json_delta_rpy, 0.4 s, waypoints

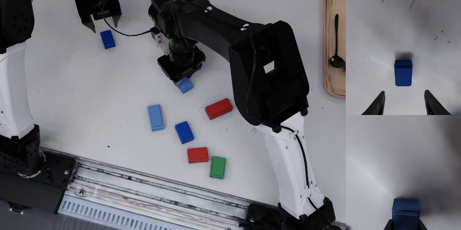R 316 19 25, 0 -1 -100, 74 -67 0, 31. L 402 257 69, -1 1 -100, 55 -84 -1, 53. Camera -97 -71 720, 40 11 -91, 25 -97 -1

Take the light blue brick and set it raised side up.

{"right": {"position": {"x": 0.0, "y": 0.4, "z": 0.5}, "rotation": {"roll": 0.1, "pitch": 0.1, "yaw": -0.3}, "grip": 0.53}, "left": {"position": {"x": 0.0, "y": -0.3, "z": 0.0}, "grip": 0.58}}
